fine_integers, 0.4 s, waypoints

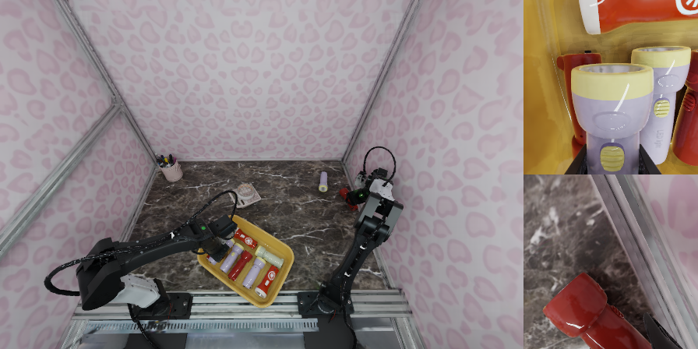R 444 -535 33, 33 10 -94, 31 -95 0, 54. L 171 102 72, 10 -7 -99, -60 -80 -1, 37. Camera -98 -65 898, 63 -1 -77, -1 -100 0
44350,-53479,3298,-30055,-4799,-5332,5428,17114,10157,7185,29446,-9834,1791,3667

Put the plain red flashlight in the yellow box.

44122,-52881,2307,-29985,-4742,-5074,642,18032,9648,4962,29473,-8926,2796,4994
